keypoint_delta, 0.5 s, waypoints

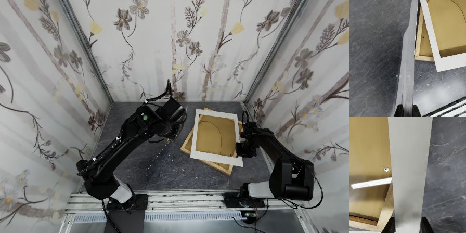R 400 796 363, 1 100 0, 98 -1 -19, 24. L -13 544 367, 20 86 46, 92 0 -39, 9. Camera 880, 1 77 64, 100 -1 0

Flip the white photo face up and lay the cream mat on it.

R500500500504500499496500501 L501502501489503501505503494
